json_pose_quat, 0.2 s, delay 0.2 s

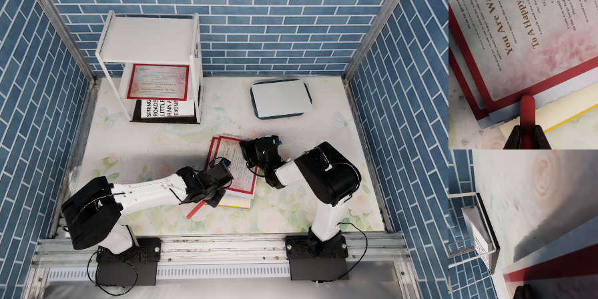R 379 -80 41, 75 45 -49, -42 -25 -87, 0. L 183 32 65, 29 -21 -93, -59 -81 0, 12. Camera -123 17 963, 46 -3 -89, -2 -100 2
{"right": {"position": [0.379, -0.080, 0.041], "rotation": [0.441, -0.750, 0.428, -0.246], "gripper": 0.000}, "left": {"position": [0.183, 0.032, 0.065], "rotation": [0.055, 0.934, -0.306, 0.173], "gripper": 0.012}}

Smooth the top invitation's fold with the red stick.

{"right": {"position": [0.376, -0.082, 0.035], "rotation": [0.418, -0.760, 0.439, -0.235]}, "left": {"position": [0.174, 0.068, 0.104], "rotation": [0.056, 0.937, -0.301, 0.170], "gripper": 0.000}}
